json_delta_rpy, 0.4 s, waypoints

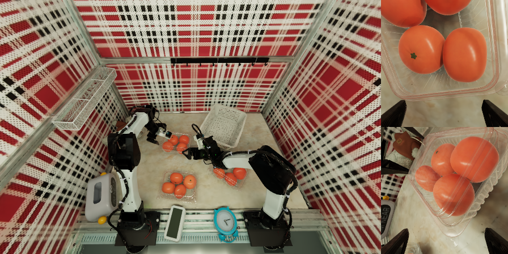R 340 61 73, 39 76 -52, 39 -64 -66, 94. L 444 248 89, 7 -26 -96, -91 39 -16, 94. Camera -51 54 796, 64 0 -77, -1 -100 0

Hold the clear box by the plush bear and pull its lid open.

{"right": {"position": {"x": 1.7, "y": 11.0, "z": -0.2}, "rotation": {"roll": 0.0, "pitch": -0.1, "yaw": 0.0}}, "left": {"position": {"x": -0.1, "y": -3.1, "z": 1.0}, "rotation": {"roll": 0.1, "pitch": 0.0, "yaw": 0.2}}}
